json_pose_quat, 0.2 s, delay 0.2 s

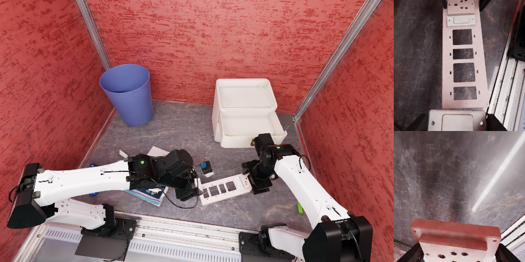R 197 -229 132, 4 17 -99, -93 -36 -9, 69. L 140 -25 192, 20 -61 -77, -95 -33 2, 56. Camera -114 -32 821, 62 4 -78, 10 -99 2
{"right": {"position": [0.197, -0.229, 0.132], "rotation": [0.079, -0.823, 0.562, 0.032], "gripper": 0.069}, "left": {"position": [0.140, -0.025, 0.192], "rotation": [0.206, 0.767, -0.543, 0.274], "gripper": 0.056}}

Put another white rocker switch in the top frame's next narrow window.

{"right": {"gripper": 0.054}, "left": {"position": [0.158, -0.082, 0.197], "rotation": [0.227, 0.762, -0.520, 0.312], "gripper": 0.015}}
